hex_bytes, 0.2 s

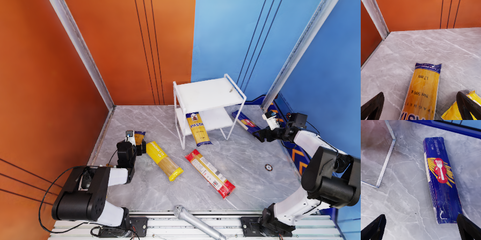R 451 668 482, -29 70 65, 92 1 39, 93. L -266 702 440, -14 37 92, 99 10 11, 96. Camera 792, 0 76 65, 100 1 0

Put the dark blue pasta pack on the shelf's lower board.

78594487782E80E7D309B80080080080080080001F
